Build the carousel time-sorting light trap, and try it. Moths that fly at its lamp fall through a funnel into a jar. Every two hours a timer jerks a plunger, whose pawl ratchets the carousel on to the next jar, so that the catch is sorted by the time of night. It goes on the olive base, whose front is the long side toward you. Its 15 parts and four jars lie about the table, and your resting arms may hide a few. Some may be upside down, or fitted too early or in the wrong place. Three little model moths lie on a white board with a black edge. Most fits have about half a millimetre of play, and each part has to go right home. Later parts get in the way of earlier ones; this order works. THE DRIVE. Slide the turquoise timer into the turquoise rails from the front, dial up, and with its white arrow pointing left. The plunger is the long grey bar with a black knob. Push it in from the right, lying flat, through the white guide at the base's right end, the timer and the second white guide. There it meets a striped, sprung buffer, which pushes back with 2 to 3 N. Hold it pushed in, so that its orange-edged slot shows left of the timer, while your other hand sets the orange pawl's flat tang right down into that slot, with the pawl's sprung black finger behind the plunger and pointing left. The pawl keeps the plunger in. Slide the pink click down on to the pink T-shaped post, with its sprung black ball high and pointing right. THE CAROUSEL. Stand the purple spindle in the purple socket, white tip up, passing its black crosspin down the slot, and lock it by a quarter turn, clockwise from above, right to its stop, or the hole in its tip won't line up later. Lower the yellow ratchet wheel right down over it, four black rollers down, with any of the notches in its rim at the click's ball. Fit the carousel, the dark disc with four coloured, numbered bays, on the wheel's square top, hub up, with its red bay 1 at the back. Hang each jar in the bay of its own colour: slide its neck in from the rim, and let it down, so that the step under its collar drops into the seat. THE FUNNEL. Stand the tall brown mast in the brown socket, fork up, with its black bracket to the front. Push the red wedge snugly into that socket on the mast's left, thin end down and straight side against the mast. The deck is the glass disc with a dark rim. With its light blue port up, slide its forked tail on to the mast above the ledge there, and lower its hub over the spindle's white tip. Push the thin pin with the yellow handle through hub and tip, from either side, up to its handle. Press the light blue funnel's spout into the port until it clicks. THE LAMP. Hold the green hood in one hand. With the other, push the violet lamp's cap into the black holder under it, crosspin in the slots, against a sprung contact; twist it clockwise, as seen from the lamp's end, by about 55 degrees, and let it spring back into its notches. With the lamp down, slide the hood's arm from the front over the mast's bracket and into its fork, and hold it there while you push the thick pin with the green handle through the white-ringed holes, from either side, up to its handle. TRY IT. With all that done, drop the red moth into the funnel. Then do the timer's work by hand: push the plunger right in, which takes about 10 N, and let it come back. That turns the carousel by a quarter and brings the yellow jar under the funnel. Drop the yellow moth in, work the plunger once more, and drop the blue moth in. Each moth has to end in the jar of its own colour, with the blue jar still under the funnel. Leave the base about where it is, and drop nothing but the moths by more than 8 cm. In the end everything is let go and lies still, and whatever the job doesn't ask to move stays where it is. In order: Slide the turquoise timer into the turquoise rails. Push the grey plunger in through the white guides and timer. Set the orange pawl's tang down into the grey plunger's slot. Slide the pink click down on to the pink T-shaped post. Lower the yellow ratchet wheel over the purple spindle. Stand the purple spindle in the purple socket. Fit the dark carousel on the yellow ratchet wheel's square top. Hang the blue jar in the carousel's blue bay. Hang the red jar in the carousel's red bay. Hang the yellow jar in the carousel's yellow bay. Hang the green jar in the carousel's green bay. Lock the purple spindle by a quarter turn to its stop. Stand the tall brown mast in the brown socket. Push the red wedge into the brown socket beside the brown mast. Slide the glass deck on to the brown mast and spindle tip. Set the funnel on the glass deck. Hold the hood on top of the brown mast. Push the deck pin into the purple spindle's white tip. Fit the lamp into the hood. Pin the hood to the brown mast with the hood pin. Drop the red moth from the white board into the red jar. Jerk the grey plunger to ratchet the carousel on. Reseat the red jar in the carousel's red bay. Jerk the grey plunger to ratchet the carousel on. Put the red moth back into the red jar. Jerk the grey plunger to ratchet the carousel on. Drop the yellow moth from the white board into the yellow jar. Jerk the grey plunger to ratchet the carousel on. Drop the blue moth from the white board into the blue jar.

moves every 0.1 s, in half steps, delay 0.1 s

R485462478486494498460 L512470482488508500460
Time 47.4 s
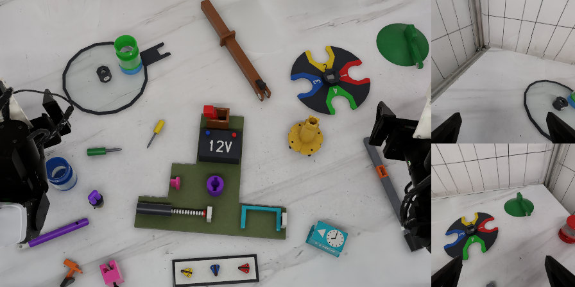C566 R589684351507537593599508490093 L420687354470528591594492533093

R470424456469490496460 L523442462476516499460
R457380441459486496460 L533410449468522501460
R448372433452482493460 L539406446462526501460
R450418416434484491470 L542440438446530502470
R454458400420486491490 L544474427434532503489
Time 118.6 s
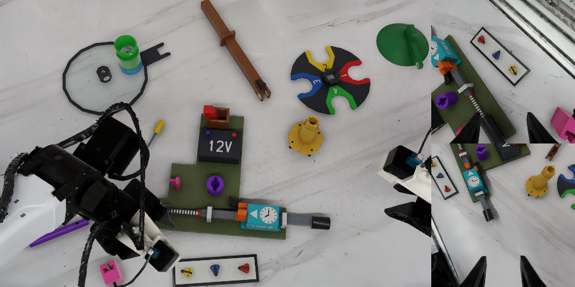C566 R574670303449580532550497587037 L480690292543588482432520430049

R505416505524506555500 L423506458519534548500
R495434505520500542500 L424504460519534548500
R484452504514496528500 L422506461519534550500
R478468503511492519500 L422508461517532548500
R485476506508494513500 L424508464515528546500
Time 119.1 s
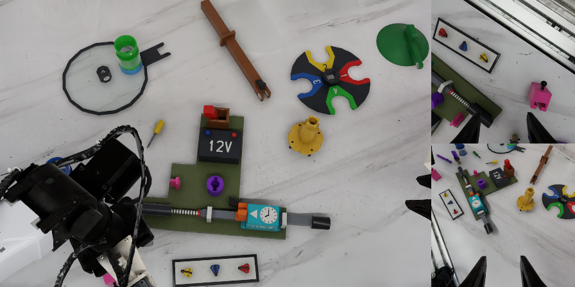C566 R576662303436566540554501584037 L471688286522597492416515448049

R489480510508496511500 L429512468510522543500
R491482509505496509500 L440522472505516536500
R495484509505498507500 L450530477500510530500
R497490505 L459532482497508525500
R496494503 L467530482499508520500
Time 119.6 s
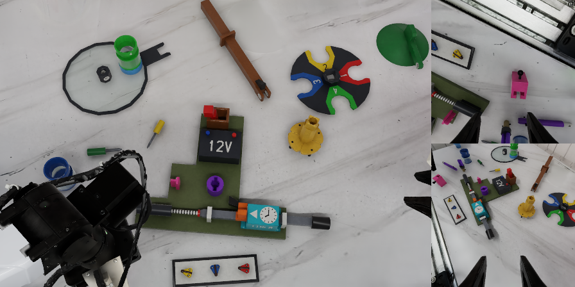C566 R575660304433562541552501585037 L464689284509600497410507456049

L472528486499508518500
L476528487500508516500
L479522491500506516500
L481518491500506514500
L483512492500504512500
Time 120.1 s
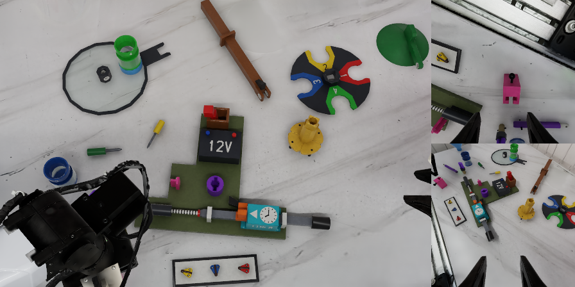C566 R575660304432561541552501585037 L463692283505600498409504458049

L483512492498504512500
L482512490498504512500
L482510490498504512500
L482510490497502510500
L485506492497502508500
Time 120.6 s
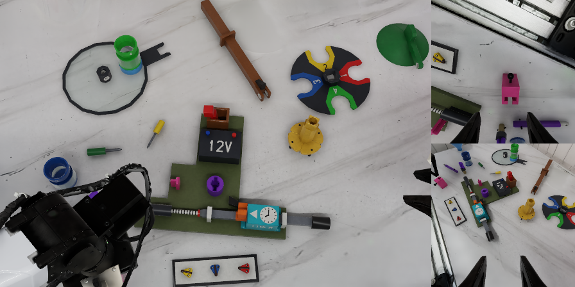C566 R574660304432561541552501586037 L462693283503600499409502459049

L489506493495500507500
L493502495497500505500
L495502497
hold
hold
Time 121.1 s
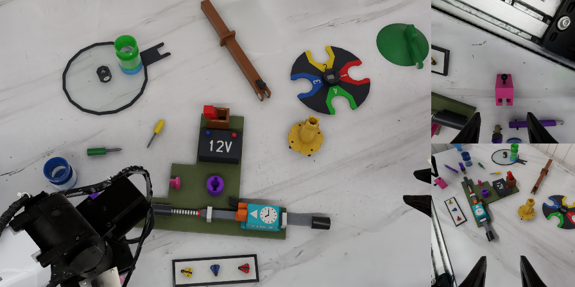C566 R574660304432561541552501585037 L461694282500600498409499460049

hold
hold
L500522502
L498538502
L501542504
L510538513505500495500
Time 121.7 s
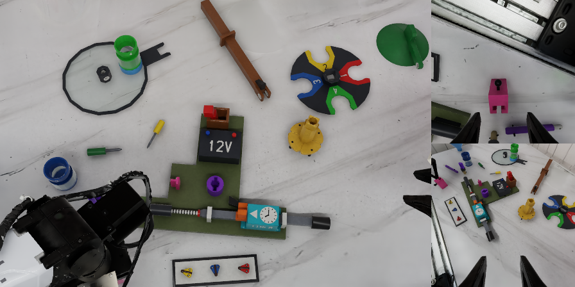C566 R574660304432561541552501585037 L459698280497600495408495460049

L515532518507500493500
L513530518507500493500
L512520516505500495500
L512516516505498495500
L510516515505498495500
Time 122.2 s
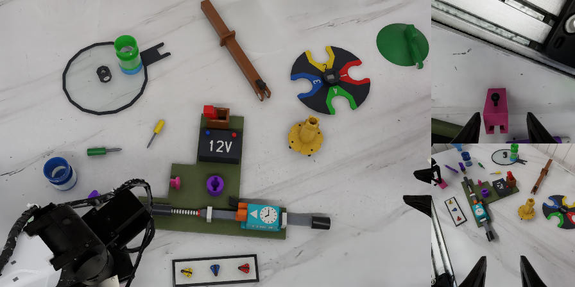C566 R574660304432561541552501585037 L459703280498600496408497461049

L508520513505498495500
L508520513
L510520513503498495500
L510516513
L508510513504498497500
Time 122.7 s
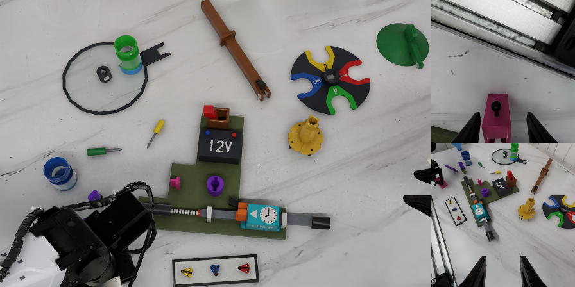C566 R575660304432561541552501585037 L459707280498600496408497461049

L508504513503498495500
L508502513504498497500
L506502511
L508502511
L505500509
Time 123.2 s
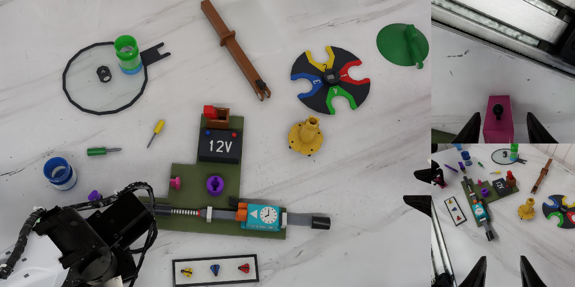C566 R575660304432561541552501585037 L460708281498600497408497461049

L505500507
L503498504
hold
hold
L500498502500498498460
